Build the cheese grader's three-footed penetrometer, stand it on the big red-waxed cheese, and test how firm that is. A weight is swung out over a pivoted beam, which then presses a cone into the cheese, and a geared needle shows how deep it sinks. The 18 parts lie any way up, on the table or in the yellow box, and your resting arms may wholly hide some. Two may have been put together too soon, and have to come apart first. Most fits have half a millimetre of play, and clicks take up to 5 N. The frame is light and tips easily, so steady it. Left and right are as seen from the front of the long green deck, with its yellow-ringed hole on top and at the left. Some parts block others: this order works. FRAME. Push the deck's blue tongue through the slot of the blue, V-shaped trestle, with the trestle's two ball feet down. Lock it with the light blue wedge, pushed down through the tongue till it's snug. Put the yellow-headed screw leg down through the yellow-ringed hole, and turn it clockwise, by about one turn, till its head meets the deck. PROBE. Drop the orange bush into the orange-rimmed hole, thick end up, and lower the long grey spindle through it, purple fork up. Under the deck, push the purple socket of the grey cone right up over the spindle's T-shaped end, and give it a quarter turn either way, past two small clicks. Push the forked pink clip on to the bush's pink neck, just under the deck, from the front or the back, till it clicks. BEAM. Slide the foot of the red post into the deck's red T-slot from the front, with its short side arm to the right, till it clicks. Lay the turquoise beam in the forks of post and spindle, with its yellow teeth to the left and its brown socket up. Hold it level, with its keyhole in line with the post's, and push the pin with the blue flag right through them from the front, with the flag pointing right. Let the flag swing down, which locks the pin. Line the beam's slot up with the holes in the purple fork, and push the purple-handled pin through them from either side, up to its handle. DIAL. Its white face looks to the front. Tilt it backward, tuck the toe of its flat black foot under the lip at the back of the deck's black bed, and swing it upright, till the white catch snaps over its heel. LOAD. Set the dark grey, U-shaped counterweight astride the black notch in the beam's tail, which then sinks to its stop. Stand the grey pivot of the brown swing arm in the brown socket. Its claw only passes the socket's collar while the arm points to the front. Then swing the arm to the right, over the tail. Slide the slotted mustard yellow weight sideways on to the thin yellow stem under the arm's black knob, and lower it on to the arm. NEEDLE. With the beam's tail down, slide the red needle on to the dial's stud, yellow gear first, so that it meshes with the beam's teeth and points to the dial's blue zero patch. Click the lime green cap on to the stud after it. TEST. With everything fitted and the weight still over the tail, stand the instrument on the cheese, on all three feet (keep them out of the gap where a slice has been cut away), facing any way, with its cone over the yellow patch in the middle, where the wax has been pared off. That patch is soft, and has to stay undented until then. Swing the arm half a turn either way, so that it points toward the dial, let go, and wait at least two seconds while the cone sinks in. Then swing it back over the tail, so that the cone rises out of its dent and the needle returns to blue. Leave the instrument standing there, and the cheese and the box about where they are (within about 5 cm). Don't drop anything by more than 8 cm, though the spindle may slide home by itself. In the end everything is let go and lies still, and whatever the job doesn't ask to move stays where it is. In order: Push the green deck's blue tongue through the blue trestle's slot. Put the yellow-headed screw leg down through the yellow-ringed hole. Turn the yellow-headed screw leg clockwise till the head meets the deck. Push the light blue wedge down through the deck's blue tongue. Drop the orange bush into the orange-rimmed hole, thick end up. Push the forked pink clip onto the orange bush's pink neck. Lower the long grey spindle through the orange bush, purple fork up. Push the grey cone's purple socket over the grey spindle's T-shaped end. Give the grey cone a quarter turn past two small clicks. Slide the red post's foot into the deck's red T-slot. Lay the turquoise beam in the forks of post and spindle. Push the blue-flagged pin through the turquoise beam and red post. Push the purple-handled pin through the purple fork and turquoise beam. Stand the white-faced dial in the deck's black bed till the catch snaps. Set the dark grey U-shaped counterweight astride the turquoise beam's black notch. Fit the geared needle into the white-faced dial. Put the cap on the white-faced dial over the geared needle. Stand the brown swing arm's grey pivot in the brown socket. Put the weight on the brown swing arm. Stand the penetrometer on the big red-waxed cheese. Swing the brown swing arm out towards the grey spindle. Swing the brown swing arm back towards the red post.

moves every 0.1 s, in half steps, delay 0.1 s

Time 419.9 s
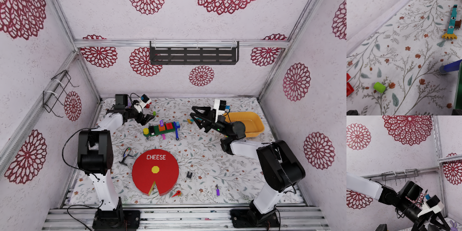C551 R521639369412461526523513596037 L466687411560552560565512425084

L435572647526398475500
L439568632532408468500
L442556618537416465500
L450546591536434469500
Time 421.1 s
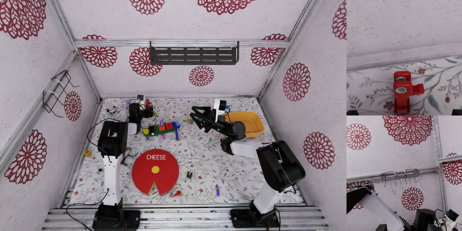C551 R521639369412461526523513596037 L455706440516528595599501483084

L495510505502494500500
L498510501
L498504500
hold
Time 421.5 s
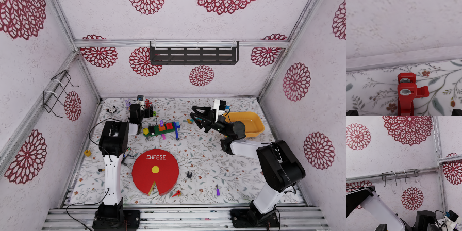C551 R521639369412461526523513596037 L455706441513526596599502486084

hold
hold
hold
L505508513500500500460
L510512529500498500460
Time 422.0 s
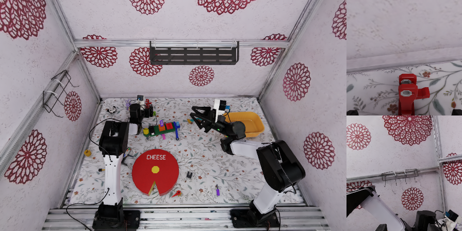C551 R521639369412461526523513596037 L455706441513525596599502486075

L508512527500498500478
L507516524
L504518519
L500516518
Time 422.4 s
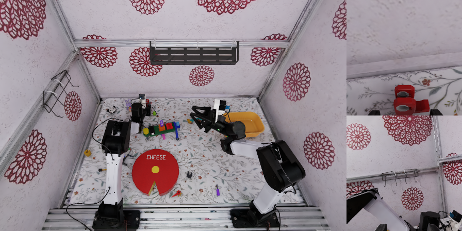C551 R521639369412461526523513596037 L456707446512523597599502487045

L500518516494500501500
L501520515494500501500
L501520515494500501500
L500520510494500501500
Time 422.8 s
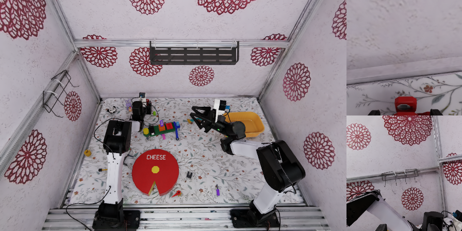C551 R521639369412461526523513596037 L456707449512522597599502487045

L500520510492500500500
L501518513494500501500
L502516511494500501500
L501518504494500501500
